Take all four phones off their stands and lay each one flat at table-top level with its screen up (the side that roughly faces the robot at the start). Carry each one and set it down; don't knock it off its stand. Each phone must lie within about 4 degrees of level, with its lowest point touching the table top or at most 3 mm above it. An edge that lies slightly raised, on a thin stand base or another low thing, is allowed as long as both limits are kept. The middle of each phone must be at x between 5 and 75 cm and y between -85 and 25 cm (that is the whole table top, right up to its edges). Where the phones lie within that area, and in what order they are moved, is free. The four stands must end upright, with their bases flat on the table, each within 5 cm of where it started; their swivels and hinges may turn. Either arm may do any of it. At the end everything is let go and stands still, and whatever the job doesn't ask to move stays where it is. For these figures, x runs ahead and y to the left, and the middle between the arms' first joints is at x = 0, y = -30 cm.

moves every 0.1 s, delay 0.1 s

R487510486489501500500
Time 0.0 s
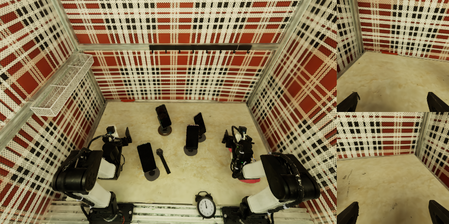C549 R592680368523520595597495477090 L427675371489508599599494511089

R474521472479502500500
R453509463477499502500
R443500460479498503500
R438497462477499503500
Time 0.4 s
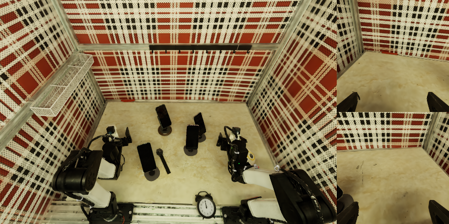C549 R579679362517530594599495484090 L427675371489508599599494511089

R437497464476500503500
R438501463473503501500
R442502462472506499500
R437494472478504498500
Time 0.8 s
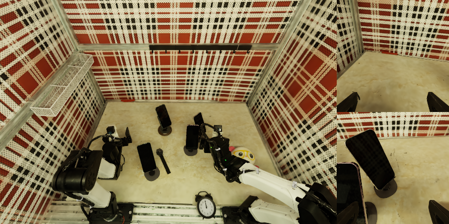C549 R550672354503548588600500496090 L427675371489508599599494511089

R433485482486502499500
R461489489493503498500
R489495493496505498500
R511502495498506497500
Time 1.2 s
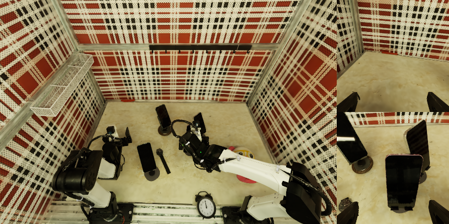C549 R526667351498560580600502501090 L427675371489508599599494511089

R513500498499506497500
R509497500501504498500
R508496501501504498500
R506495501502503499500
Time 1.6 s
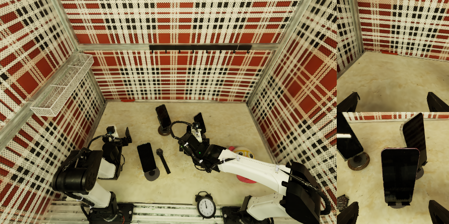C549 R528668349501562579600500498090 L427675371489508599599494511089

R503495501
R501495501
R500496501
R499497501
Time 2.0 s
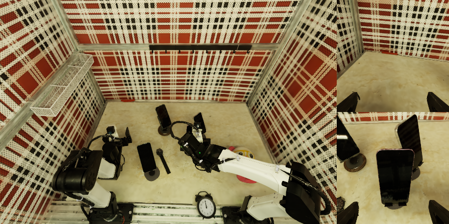C549 R529668349504561579600499496090 L427675371489508599599494511089

R499498500
R499497500
R499498500
R499498500
R499498500
hold
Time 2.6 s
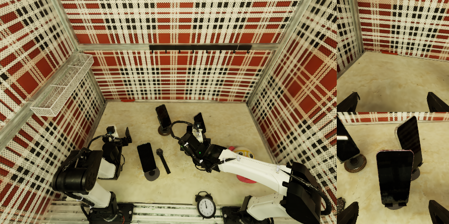C549 R529668349504561579600499496090 L427675371489508599599494511089

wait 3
R492505516503496504500
R485511531506492508500
R493528537503494505500
R501547535498495498500
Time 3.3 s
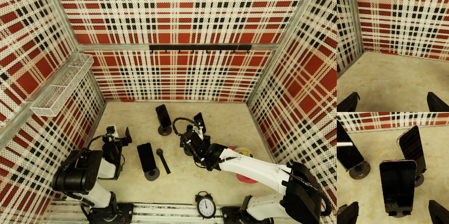C549 R529666355500556583600505496090 L427675371489508599599494511089

R502548526495496495500
R502541520495497495500
R498526510497497498500
R497518504497497499500
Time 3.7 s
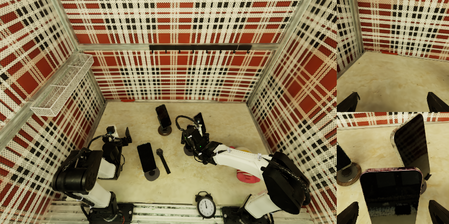C549 R532677364503558581600502495090 L427675371489508599599494511089

R497515500497497499500
R498515499497497498500
R499516498497497498500
R499516498496497498500
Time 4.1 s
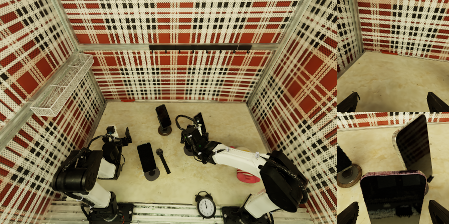C549 R531677365502557582600503496090 L427675371489508599599494511089

R500516498496498498500
R501512498497499498500
R501507498
R501502499
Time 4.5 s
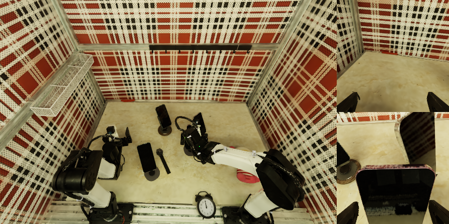C549 R531681364501560580600502498090 L427675371489508599599494511089

hold
hold
hold
R500499500500500500468
R500499501500500500468
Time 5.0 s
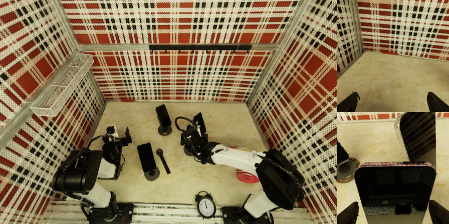C549 R531681364501560580600501498083 L427675371489508599599494511089

R503496502498500498482
R506494503496500496487
R504477506498500498487
R500460510502500501487
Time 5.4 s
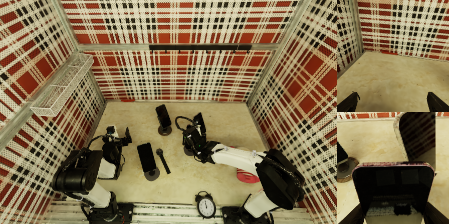C549 R531681365502562579600500498071 L427675371489508599599494511089

R497461509504500502490
R495466506505500503490
R498475503504500503490
R499479502504500503490
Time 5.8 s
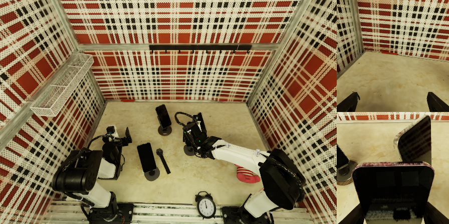C549 R532677366502563578600498498071 L427675371489508599599494511089

R497477503504500504490
R497477503505501504490
R497478504505501504490
R497483503504501503490
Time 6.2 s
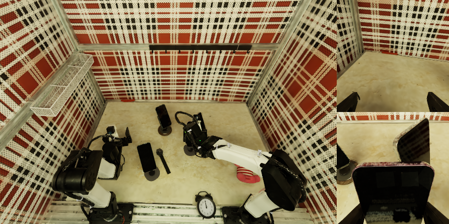C549 R532675366502562578600499499071 L427675371489508599599494511089

R499492502
R500498501
hold
hold
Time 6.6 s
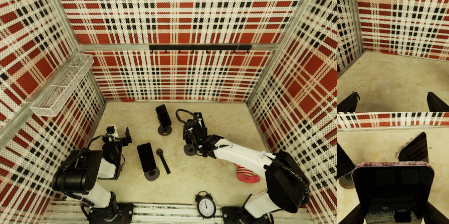C549 R531671367500560580600501498071 L427675371489508599599494511089

R503509469487493492490
R505517438473485485490
R497521419466476483490
R487524413463469485490
R487539420460467485490
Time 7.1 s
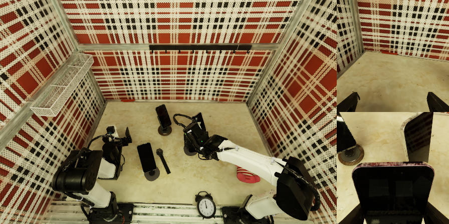C549 R530672354497574568599493511071 L427675371489508599599494511089

R491552425458467484490
R491563434458468484490
R488570439458468484490
R487577454464474486490
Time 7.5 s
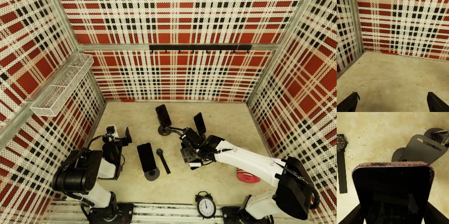C549 R525683337492592537590491542071 L427675371489508599599494511089

R489577468470481489490
R498564473478488491490
R506551474483492493490
R507530478488495496490
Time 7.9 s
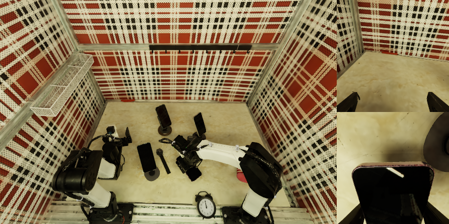C549 R522704330499599512582494557071 L427675371489508599599494511089

R509522479490496497490
R508518481491497496490
R509517481491497496490
R510517481490497495490
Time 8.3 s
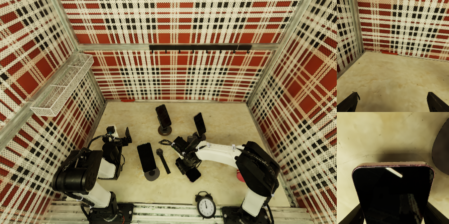C549 R522706330498599511581495559071 L427675371489508599599494511089

R510517480490497495490
R510515482491498496490
R508509486494499497490
R504503492496499498518
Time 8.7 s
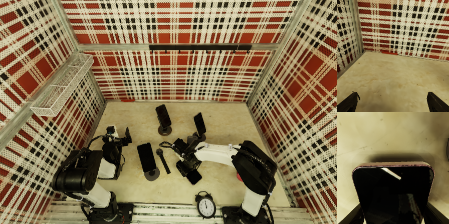C549 R523710327500600505580497560071 L427675371489508599599494511089

R501500496498499499518
R501499499499500499515
hold
hold
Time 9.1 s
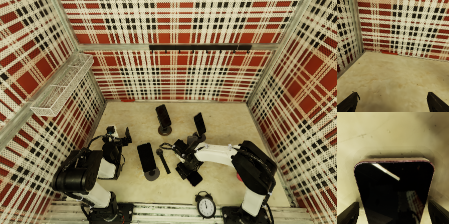C549 R524710325501600502579498561088 L427675371489508599599494511089

R498499502
R498499502
R498499502
hold
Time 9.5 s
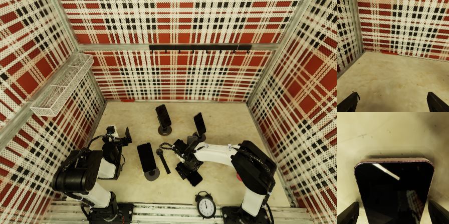C549 R524710325501600502579498561088 L427675371489508599599494511089

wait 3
R505482499501500498500
R511464497500501495500
R491443516509500502500
R472427536519500510500
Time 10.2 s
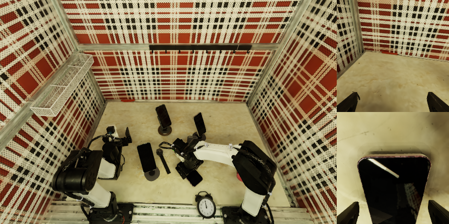C549 R524706325503600501579497561088 L427675371489508599599494511089

R455423554527500518500
R450427563530500521500
R451434569531500523500
R450437576532500525500
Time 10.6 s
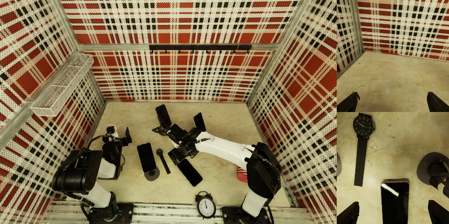C549 R510685340487596524579495561088 L427675371489508599599494511089

R455443584532500526500
R460449591531500527500
R471461594527501524500
R477467593524500523500
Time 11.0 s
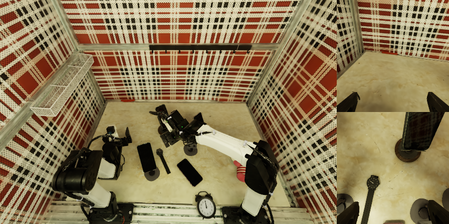C549 R499671362468582548580497560088 L427675371489508599599494511089

R482470586520501519500
R486471579517502516500
R489473553514501511500
R492477530510499508500
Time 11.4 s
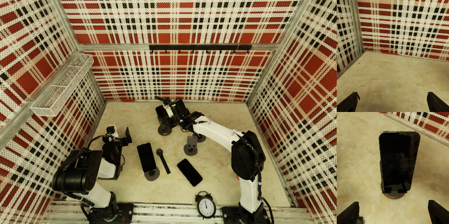C549 R496669386460569560583499556088 L427675371489508599599494511089

R495481514508498506500
R496482511507498505500
R496483510507499505500
R496484510506499505500
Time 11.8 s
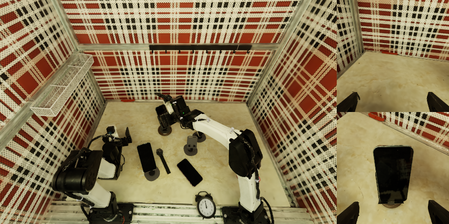C549 R496667390459567562583499556088 L427675371489508599599494511089

R497485509505500504500
R498488506504500503500
R500492505503500502500
R501497503
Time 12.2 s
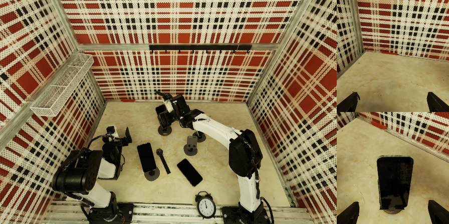C549 R494664391456562565582499557088 L427675371489508599599494511089

R502499501
R502501500
R502502499
R501501499
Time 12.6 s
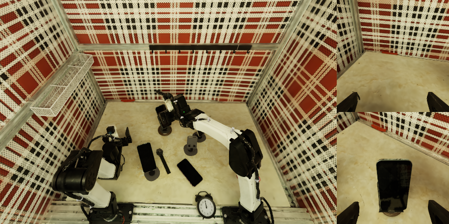C549 R494663392455561565582499557088 L427675371489508599599494511089

R501502499
R501501499
R501502499
R501501499
R501501499
R501502499
R494511509500500501500
R487519519500500502500
R481531527
R479538531498501501500
R481531527
R482517523501500502500
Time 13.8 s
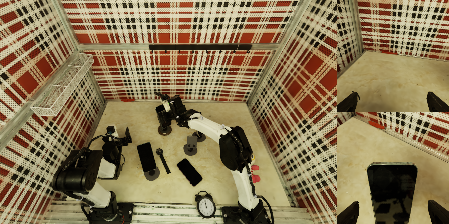C549 R490673399456562565582500557088 L427675371489508599599494511089

R488505514
R493500508
R495499505
R496501504
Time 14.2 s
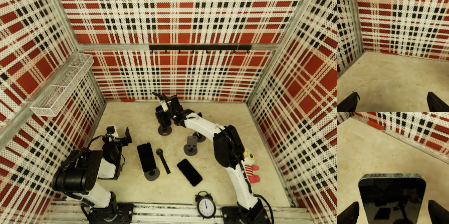C549 R488675403455562565582500557088 L427675371489508599599494511089

R496502504
R496502504
R496502504
R498502502
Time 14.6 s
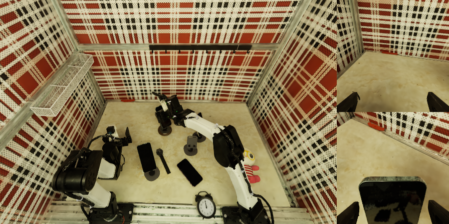C549 R487675404455561565582500557088 L427675371489508599599494511089

hold
hold
hold
hold
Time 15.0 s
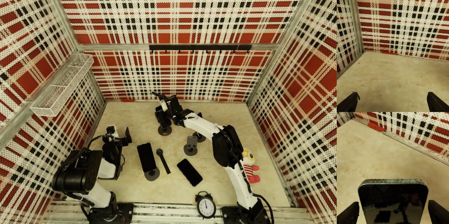C549 R487676404454560565582500557088 L427675371489508599599494511089

hold
R500501500499500500469
R500500500499501500469
R501500500497501498483
R502499500494501496488
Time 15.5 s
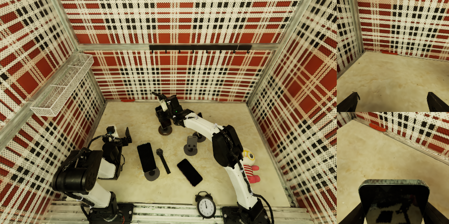C549 R486676404454561565582501558071 L427675371489508599599494511089

R499480504498501498488
R497462508502501501488
R498464506503501502490
R500472504503501502490
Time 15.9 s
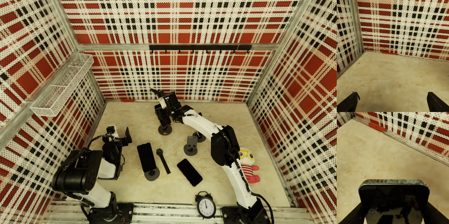C549 R485671406454562564582501557071 L427675371489508599599494511089

R502488500
R503497499
R503495500
R502493500
